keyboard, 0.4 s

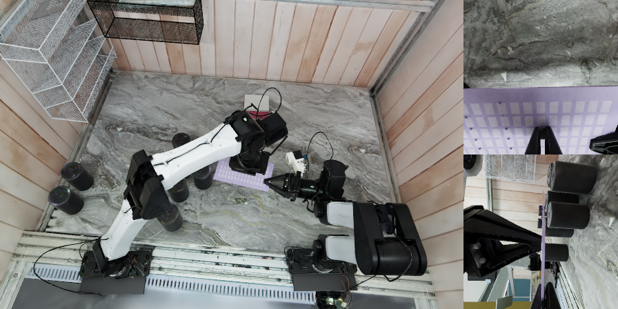R 117 747 330, -97 8 23, 10 99 8, 1. L 65 736 361, 11 99 8, 96 -8 -28, 5. Camera 871, 1 87 49, 100 -1 0

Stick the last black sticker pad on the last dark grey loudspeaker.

R> a1 x1 L> a43 r28 s8 q4 x5
